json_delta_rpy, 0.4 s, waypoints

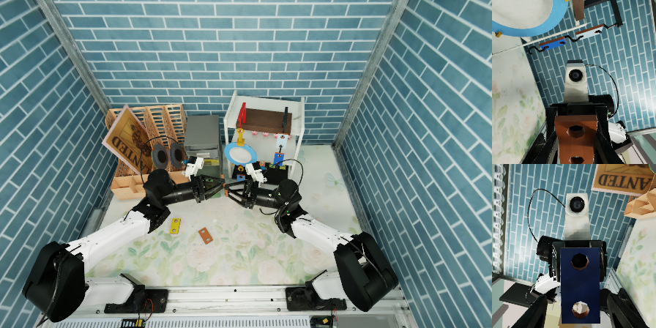R 259 -14 294, 17 98 12, 24 7 -97, 59. L 282 11 299, 25 -97 0, -24 -7 97, 34. Camera -128 -60 894, 64 -1 -77, -1 -100 1

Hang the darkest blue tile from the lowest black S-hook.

{"right": {"position": {"x": 0.4, "y": 1.9, "z": -2.8}, "rotation": {"roll": -0.1, "pitch": -0.1, "yaw": -0.2}, "grip": 0.65}, "left": {"grip": 0.30}}
